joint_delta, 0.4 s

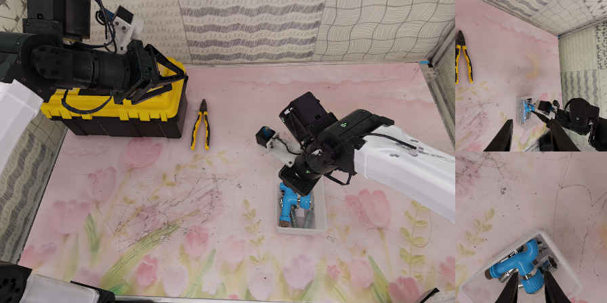R joints 36 94 72 -52 -3 -17, 281 -88 112, 18 22 -96, 80 -61 1, 29. L joints -11 91 102 -60 34 -29, 370 143 329, 43 -66 -62, -9 -71 70, 41. Camera 6 4 703, 50 8 -86, 4 -100 -7

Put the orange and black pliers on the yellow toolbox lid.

R562596559643586719499 L500500500500500500499
